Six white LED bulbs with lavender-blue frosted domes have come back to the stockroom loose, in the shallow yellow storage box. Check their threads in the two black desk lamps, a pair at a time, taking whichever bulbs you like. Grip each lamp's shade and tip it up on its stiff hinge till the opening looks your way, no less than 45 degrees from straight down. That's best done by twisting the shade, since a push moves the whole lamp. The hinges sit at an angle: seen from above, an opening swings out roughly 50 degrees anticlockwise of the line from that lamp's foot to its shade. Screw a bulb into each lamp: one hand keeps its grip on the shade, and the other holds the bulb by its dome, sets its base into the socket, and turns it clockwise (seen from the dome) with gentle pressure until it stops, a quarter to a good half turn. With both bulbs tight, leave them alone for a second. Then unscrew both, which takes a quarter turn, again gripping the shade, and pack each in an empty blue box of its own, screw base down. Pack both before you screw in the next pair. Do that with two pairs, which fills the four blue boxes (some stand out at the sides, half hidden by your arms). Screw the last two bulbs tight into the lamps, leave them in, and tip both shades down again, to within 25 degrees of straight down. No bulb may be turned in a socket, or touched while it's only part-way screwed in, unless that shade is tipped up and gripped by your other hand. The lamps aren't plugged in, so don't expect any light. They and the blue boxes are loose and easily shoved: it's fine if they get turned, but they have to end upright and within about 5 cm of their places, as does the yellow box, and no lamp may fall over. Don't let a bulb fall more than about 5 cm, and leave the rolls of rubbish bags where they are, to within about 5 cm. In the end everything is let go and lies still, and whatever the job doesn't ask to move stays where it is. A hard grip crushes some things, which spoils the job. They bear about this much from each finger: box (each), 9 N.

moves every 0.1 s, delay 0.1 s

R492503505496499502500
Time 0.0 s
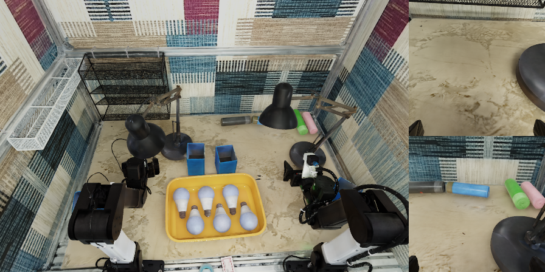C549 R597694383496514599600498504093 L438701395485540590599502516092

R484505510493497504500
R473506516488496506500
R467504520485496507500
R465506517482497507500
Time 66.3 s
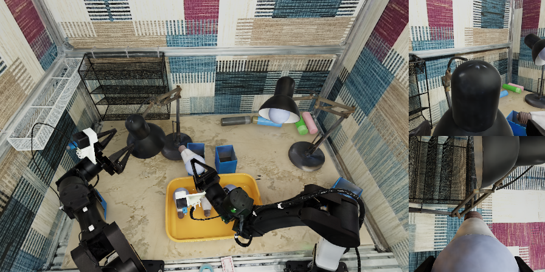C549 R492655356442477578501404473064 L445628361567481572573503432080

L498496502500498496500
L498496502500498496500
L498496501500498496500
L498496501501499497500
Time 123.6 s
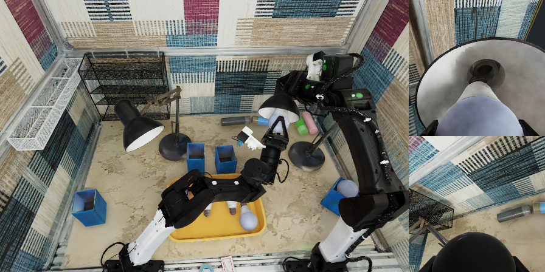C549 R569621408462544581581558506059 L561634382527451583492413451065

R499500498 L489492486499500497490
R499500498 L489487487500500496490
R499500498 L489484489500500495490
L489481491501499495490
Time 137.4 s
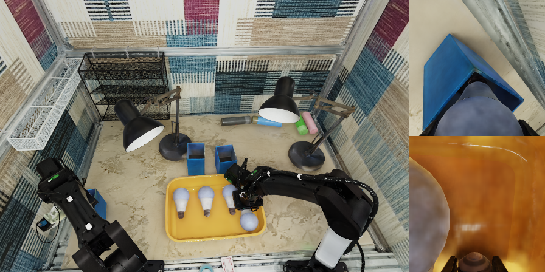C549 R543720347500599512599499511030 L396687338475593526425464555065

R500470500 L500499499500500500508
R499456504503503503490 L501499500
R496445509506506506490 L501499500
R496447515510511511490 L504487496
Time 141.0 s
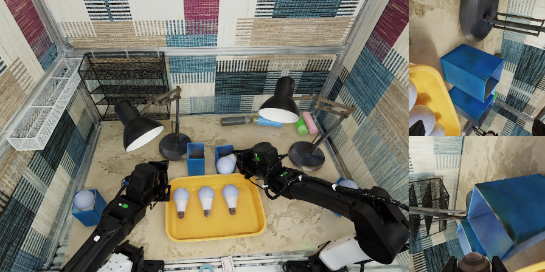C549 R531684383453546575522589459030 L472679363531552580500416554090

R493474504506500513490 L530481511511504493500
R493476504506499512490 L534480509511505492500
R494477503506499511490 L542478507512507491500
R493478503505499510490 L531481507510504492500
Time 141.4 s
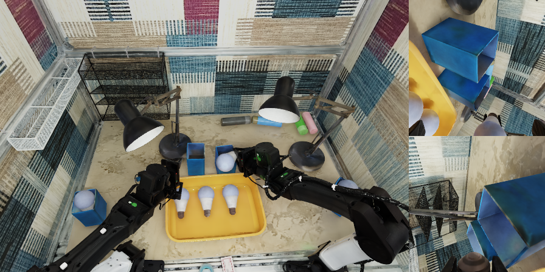C549 R531682384452542577515590460030 L484677364541545579502413549090

R493479502505498509490 L530480506510503491500
R493480501505498508490 L533478504511504490500
R493481501504498507490 L539479502511505489500
R494482501504498506490 L530481502509503490500
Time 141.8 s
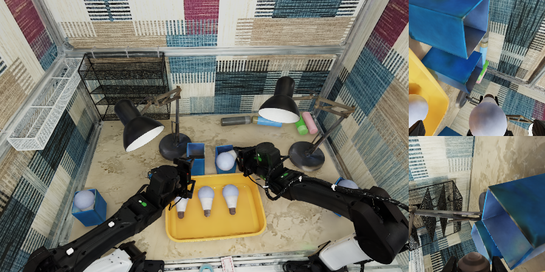C549 R531681384451540578513591461030 L495675364550538578501410543090

R494483501504498506490 L524480502509501490500
R495485501503498504490 L521479502508501490500
R497488500503499503490 L521482501507501490500
R499491500 L518485501506501491500
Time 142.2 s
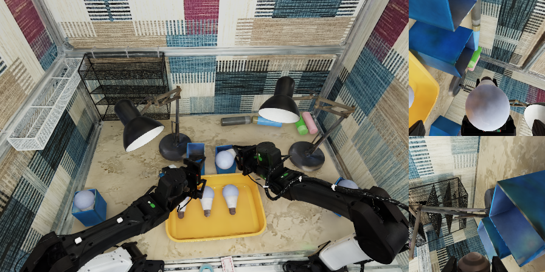C549 R529679384449537577510592462030 L503672363556530577498407538090

R500492501 L515485501505500492500
R500495500 L510487502504500493500
R500498500 L509488502504499494500
L509488502504499494500
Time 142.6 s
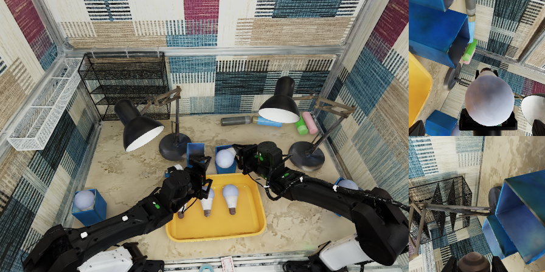C549 R529678384448535578509593464030 L506671362558526577495407535090

L510489501504500494500
L510489501503500494500
L509489501503500494500
L507490501503499494500
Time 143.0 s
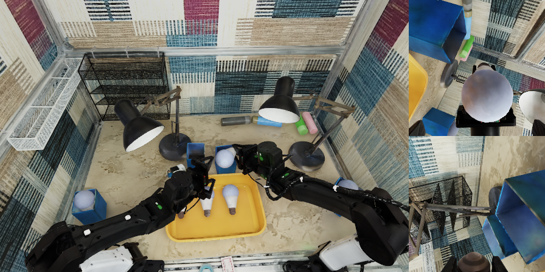C549 R529678384448535578509593464030 L509670361560524576494406534090

L504490503502499495500
L502491503502498495500
L501492503502499496500
L501492503502499496500
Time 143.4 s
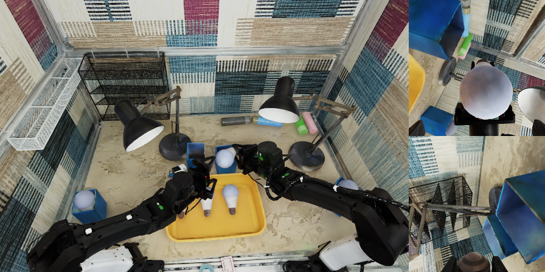C549 R529677384448535578509593464030 L510669361560523577493406533090

L502493503502499496500
L502495503501499497500
L501497502
L500498501
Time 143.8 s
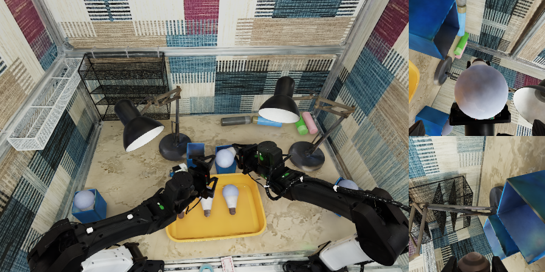C549 R529677384448535578509593464030 L510668362560520577490406532090

L500497501
hold
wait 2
L509498509499499502500
L517497517498499503500
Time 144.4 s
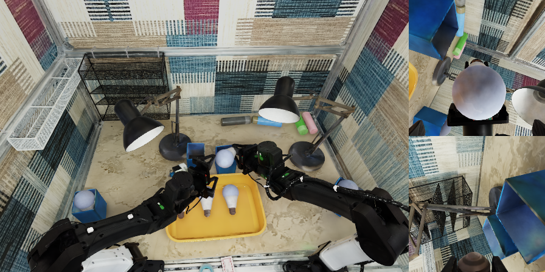C549 R529677384448535578509593464030 L510668362560520578490406532090

L518496518498499503500
L515497517
L511500514499499502500
L511503514
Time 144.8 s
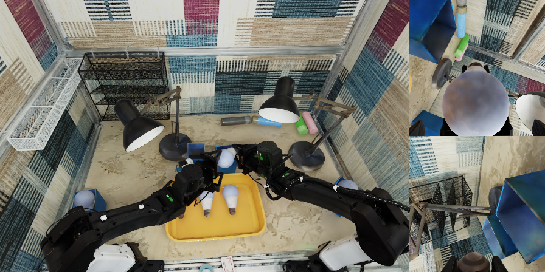C549 R529677384448535578509593464030 L516669367559524577493406534090

L510500514499499502500
L506497511
L505495510
L504498509
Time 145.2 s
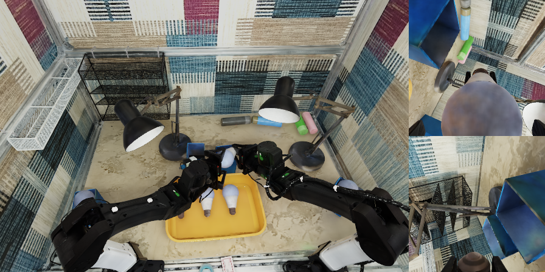C549 R529677384448535578509593464030 L519670370558526577494407535090

L505500510499499501500
L505499510
L505497509
L503498507
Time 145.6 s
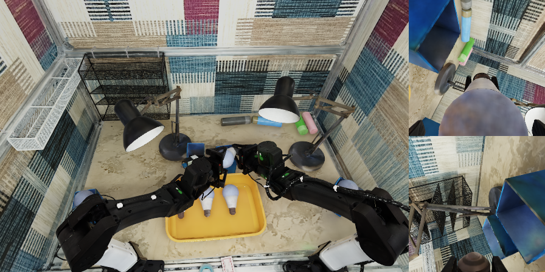C549 R529677384448535578509593464030 L520671372557527578495407536090

L502498505
L501495504
L501494504
L501494504501500499495
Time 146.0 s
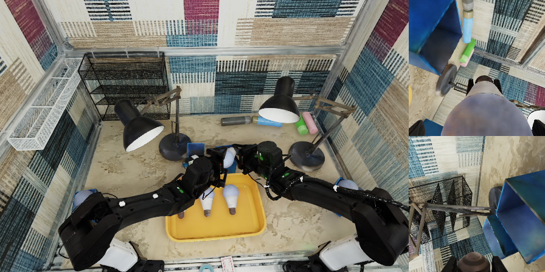C549 R529677384448535578509593464030 L520672373557528577495407537090

L502494504501500499495
L502496503501500499490
L502498501500500500490
L501500500500500500490
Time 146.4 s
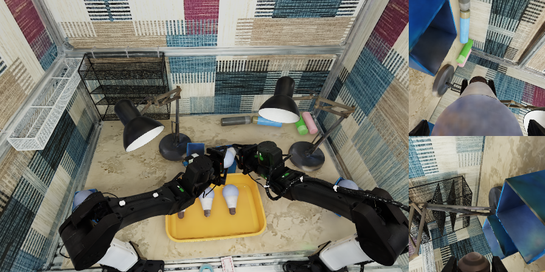C549 R529677384448535578509593464030 L520670374557526578494407536078

L500500500500500500490
L500501499500500501490
L500501499500500501490
L500501499500500500490
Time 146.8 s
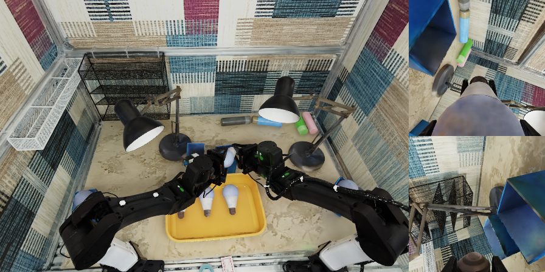C549 R529677384448535578509593464030 L521670374557526578494407536065

R500502500 L500500500500500500492
L500500500500500500495
R500502500 L500500500500500500495
R500502500 L500501500500500500505
